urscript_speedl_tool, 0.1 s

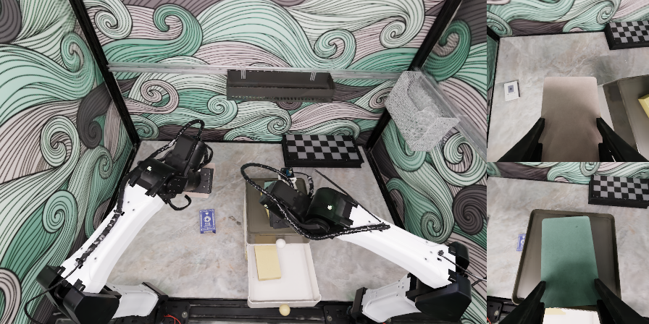R 126 614 365, -7 78 62, 99 -1 13, 58. L -115 587 445, 12 78 61, 99 -5 -13, 58. Camera 877, 2 75 66, 100 -2 0

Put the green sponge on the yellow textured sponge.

speedl(in_tool([-0.017, -0.011, 0.027, 0.14, 0.00, -0.06]), a=5) # right
rq_move(111) # right
speedl(in_tool([0.000, 0.000, 0.000, 0.00, 0.00, 0.00]), a=5) # left
rq_move(109) # left
